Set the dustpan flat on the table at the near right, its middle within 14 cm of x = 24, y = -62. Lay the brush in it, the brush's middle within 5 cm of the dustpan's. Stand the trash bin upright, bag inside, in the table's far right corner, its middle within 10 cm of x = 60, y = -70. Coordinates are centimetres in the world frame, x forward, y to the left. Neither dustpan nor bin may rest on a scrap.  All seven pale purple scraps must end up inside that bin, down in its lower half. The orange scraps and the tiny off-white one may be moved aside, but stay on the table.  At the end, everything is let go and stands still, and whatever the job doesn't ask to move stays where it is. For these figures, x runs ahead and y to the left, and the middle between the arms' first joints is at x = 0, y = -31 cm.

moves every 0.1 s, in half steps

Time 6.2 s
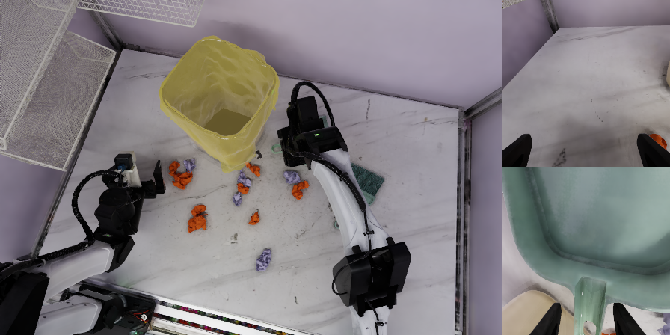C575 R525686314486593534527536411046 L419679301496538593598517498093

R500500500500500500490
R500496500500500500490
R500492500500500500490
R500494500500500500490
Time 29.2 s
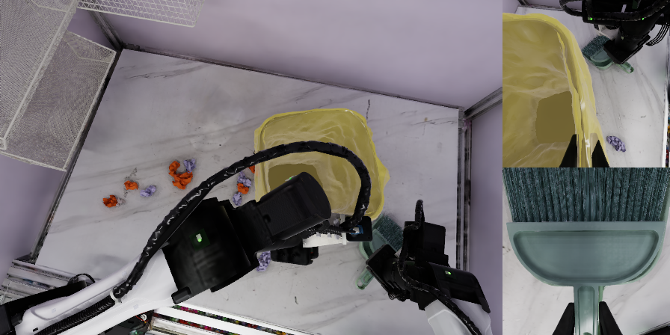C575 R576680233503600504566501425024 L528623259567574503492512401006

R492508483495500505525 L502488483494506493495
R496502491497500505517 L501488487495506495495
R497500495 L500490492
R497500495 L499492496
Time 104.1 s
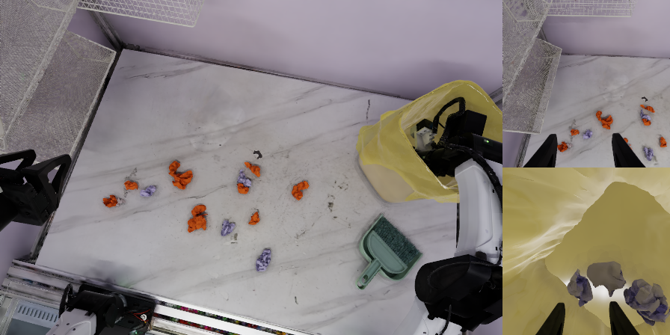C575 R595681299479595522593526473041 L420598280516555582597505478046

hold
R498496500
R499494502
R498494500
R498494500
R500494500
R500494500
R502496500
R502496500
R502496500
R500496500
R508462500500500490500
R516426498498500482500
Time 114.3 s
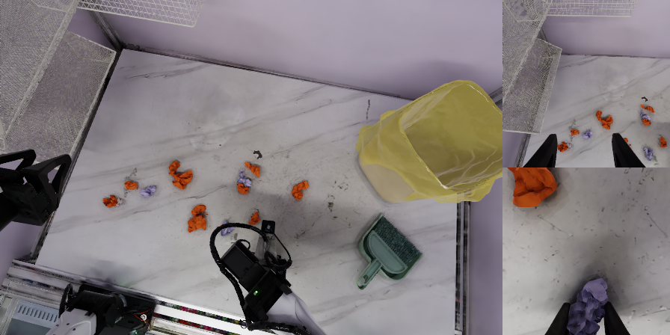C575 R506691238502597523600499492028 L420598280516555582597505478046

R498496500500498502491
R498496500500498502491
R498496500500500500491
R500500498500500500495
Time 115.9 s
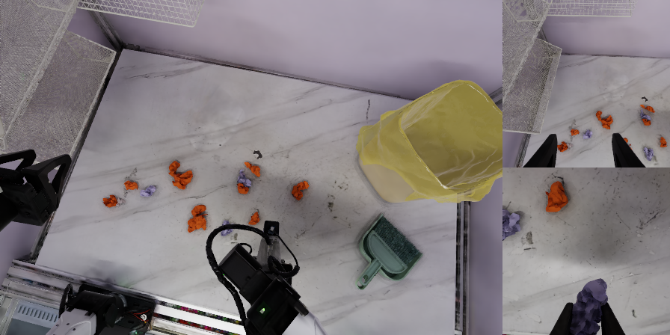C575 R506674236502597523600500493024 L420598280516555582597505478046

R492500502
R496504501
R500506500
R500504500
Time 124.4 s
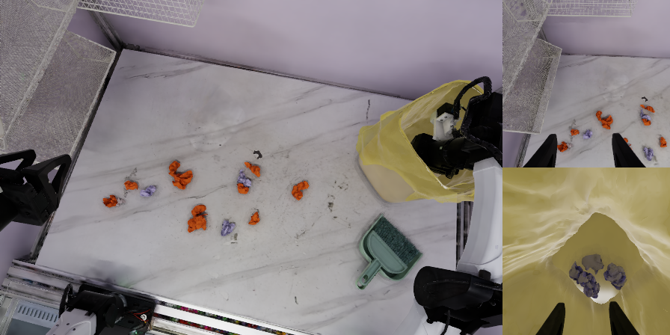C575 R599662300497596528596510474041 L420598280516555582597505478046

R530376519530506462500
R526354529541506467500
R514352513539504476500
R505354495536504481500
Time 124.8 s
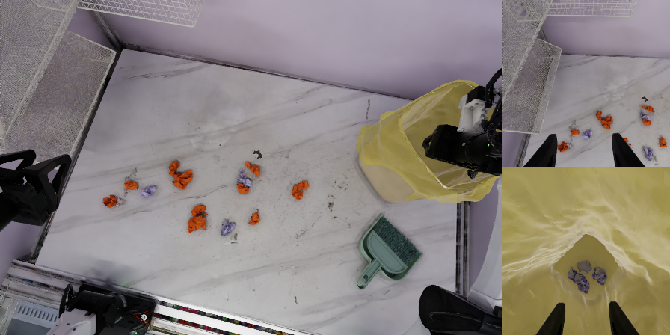C575 R601642300510590543596502474041 L420598280516555582597505478046

R491356471531504484500
R483358455529504485500
R463392449522502488500
R445426452515500492500
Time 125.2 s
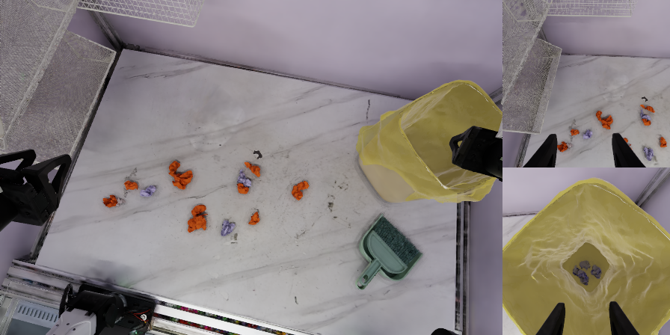C575 R597619290515582556597500475041 L420598280516555582597505478046

R431468470509500496500
R426492485505500497500
R427506495505502497500
R430508501508504498500
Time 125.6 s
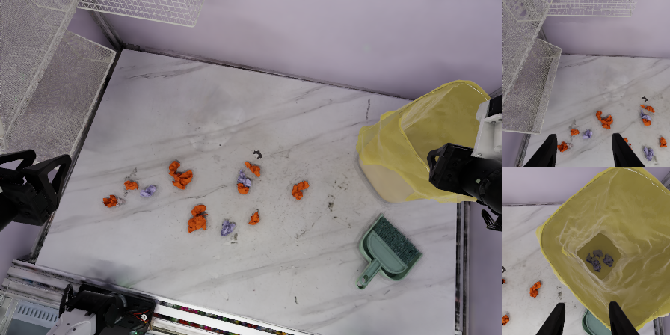C575 R582617284512582556598500480041 L420598280516555582597505478046

R432510500510506498500
R434510500510506498500
R435514502508506498505
R435518504505506497505
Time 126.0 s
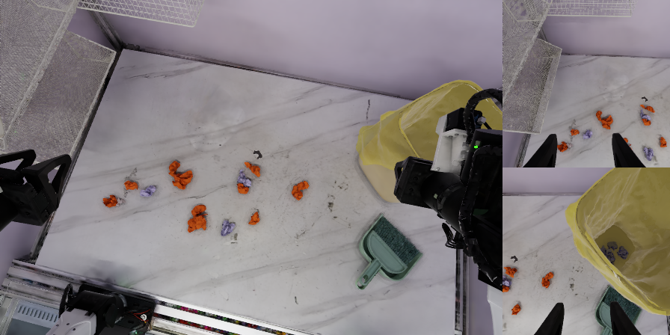C575 R569619280510582556599500483044 L420598280516555582597505478046

R437528503501508498500
R436534501500508498500
R438540499500508498500
R440542498498508499500
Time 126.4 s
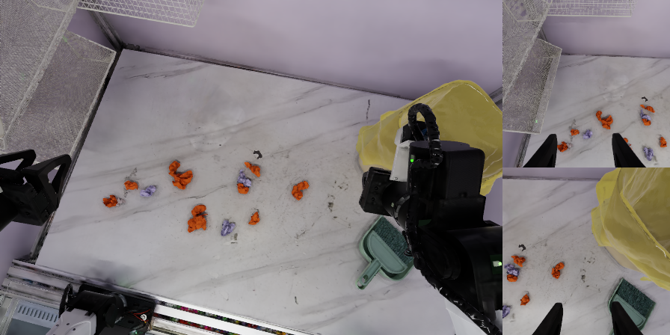C575 R556626276508585552599499486045 L420598280516555582597505478046

R440542498498508499500
R440542500500506498500
R438546499498506499505
R438546499498506499505
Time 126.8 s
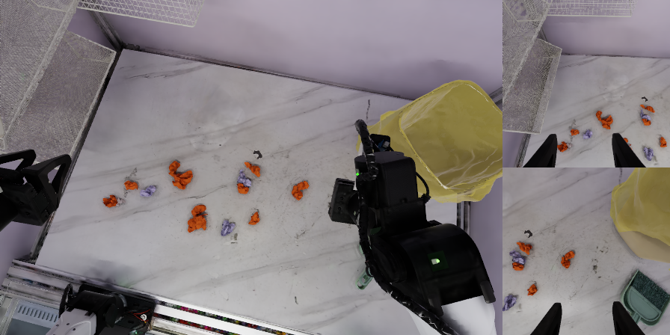C575 R545633273506588548599499488048 L420598280516555582597505478046

R436544499498508500500
R436552499498508499500
R436558499496506499500
R434562500493506498500
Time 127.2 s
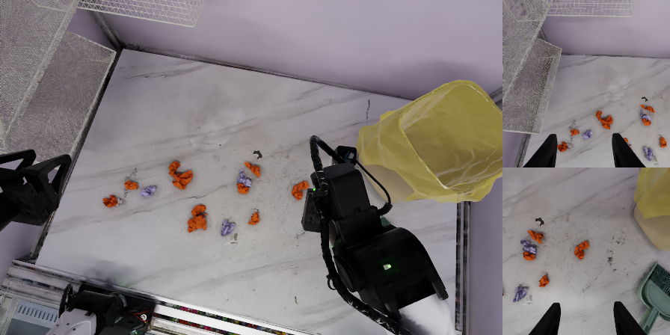C575 R533638269504589545600501490050 L420598280516555582597505478046

R435566502493506498500
R432572500491506496500
R432576498488506495500
R432576498490506494500
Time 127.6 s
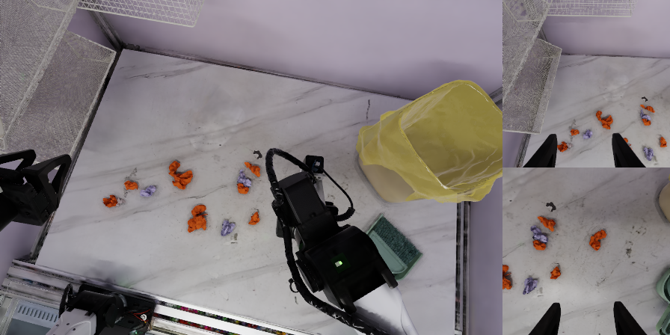C575 R522645266502592540600501493050 L420598280516555582597505478046

R432574498491506496505
R431574496491506496505
R431574495491506496500
R428576493491504496500
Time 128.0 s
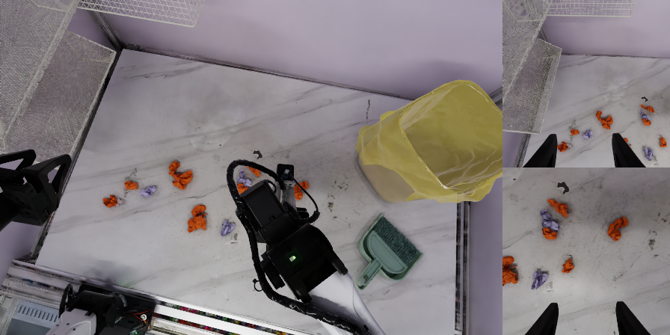C575 R511653263501594535600501494054 L420598280516555582597505478046

R426574494491504496500
R424572494491502498500
R422568495489502499500
R419564495492502500500
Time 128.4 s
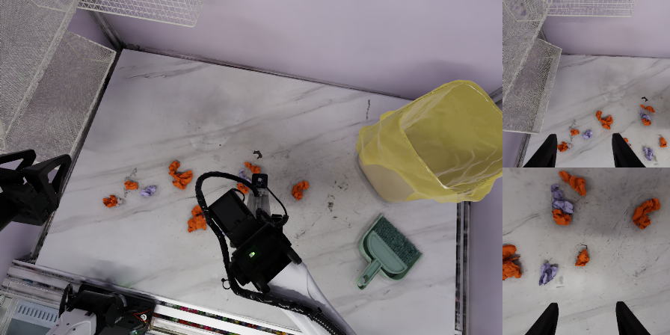C575 R500662260502596529600499497054 L420598280516555582597505478046

R420558495492504502500
R430556493494504500500
R443550496494504500500
R463540501
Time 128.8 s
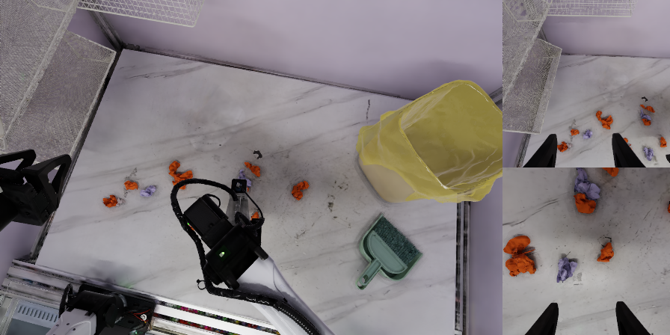C575 R490668258500597525600501498054 L420598280516555582597505478046

R468536504498504499505
R470536503498504499505
R467538502
R469540499497502497500
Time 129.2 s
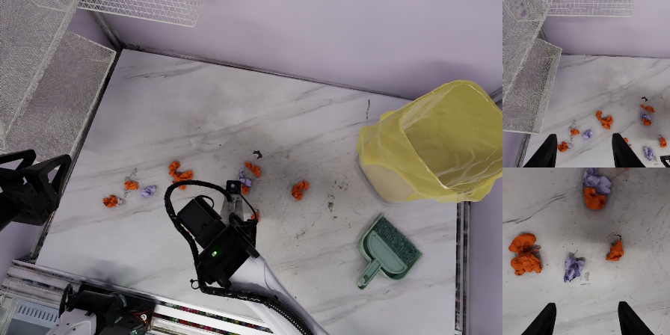C575 R487669257499597524600502498058 L420598280516555582597505478046

R473538500
R474534504497502497500
R476534504
R476536502
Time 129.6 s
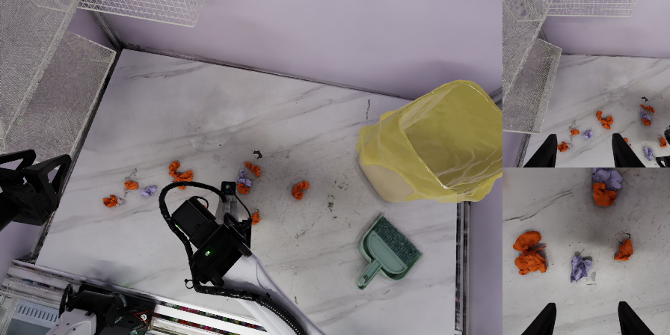C575 R484671257498597523600502498058 L420598280516555582597505478046

R482534500497502495500
R484532502497502495500
R489528505499504494500
R495528503499504494500
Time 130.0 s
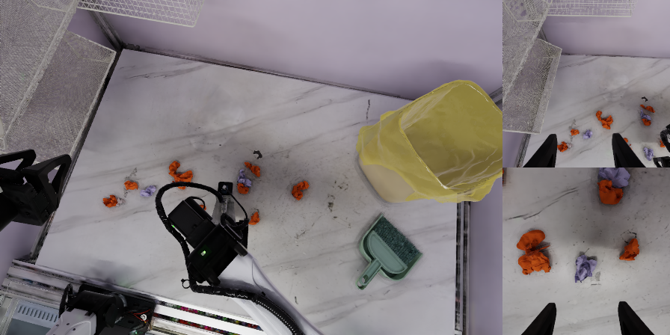C575 R483671257497597522600503498058 L420598280516555582597505478046

R496528501498504492500
R496528501498502492500
R496524501499502494500
R500516502
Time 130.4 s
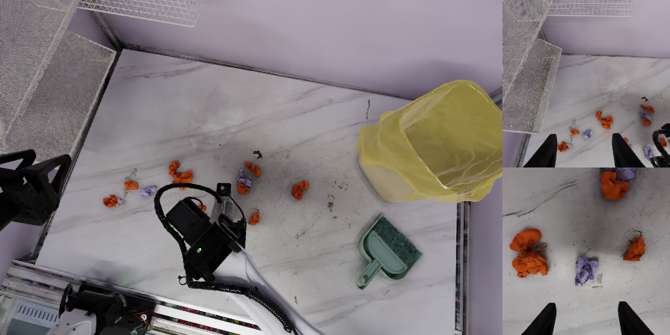C575 R482675256499598520600501498058 L420598280516555582597505478046

R503502503
R503498505
R503498505
R501498504
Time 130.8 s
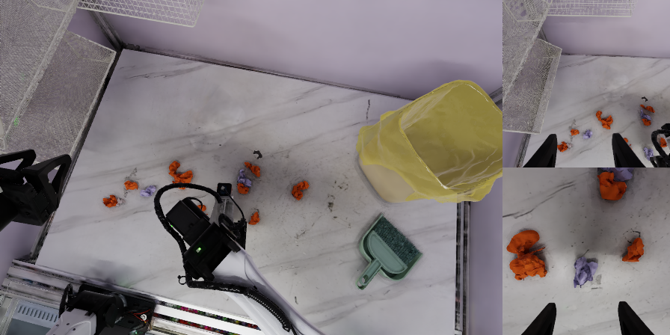C575 R482675257501598521600500497058 L420598280516555582597505478046

hold
hold
hold
R498526507
R499556511502500501500
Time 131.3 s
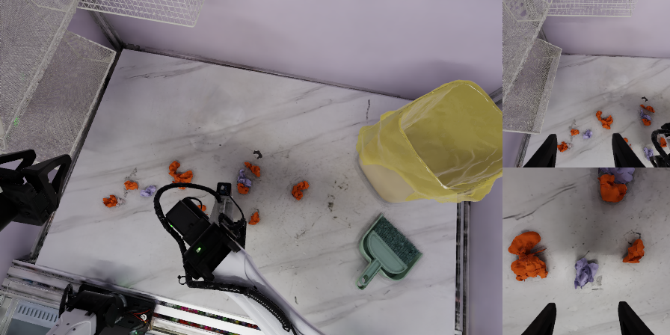C575 R481675257500597522600501497058 L420598280516555582597505478046

R499572511
R505584505
R503578505
R504568507
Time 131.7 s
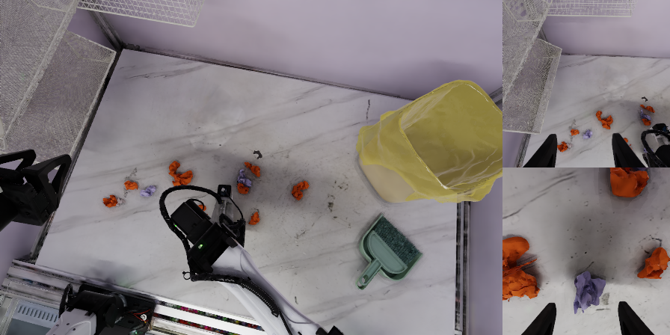C575 R481686258500597523600501497058 L420598280516555582597505478046

R503548505
R505534503
R508522500
R510518498
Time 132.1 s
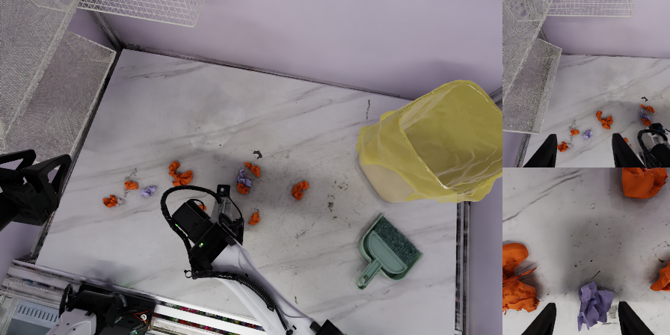C575 R480688259498597524600502497058 L420598280516555582597505478046

R513518495497500495495
R515518492497500495495
R513518495497500495491
R511514495497500497491
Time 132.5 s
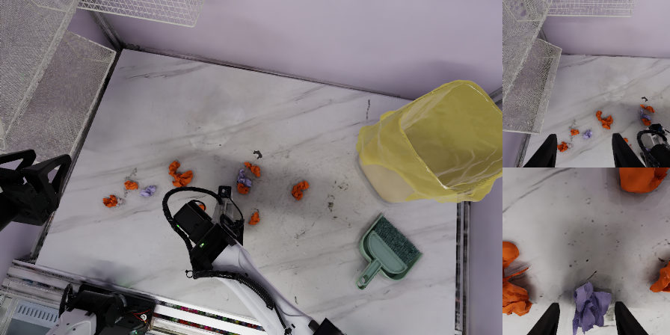C575 R481690258500597523600501497049 L420598280516555582597505478046

R506506499500500498491
R504500501500500500491
R500498502500498500491
R499496502500498500491
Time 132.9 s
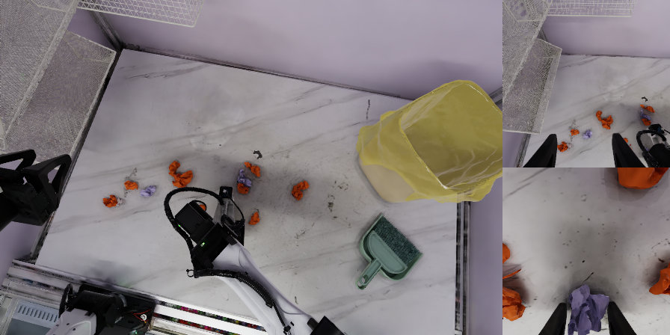C575 R482691258501597522600500497036 L420598280516555582597505478046

R499496502500500500491
R498496500500500500491
R498496500500500500491
R498496500500500500491
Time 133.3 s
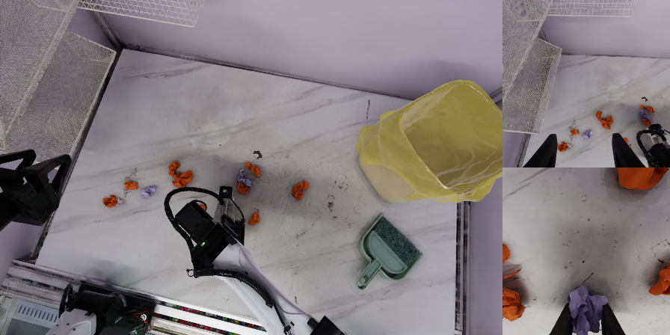C575 R482691258501597522600500498023 L420598280516555582597505478046

R498496500500500500491
R498496500500500502491
R497496503500500502495
R497496503500500502495
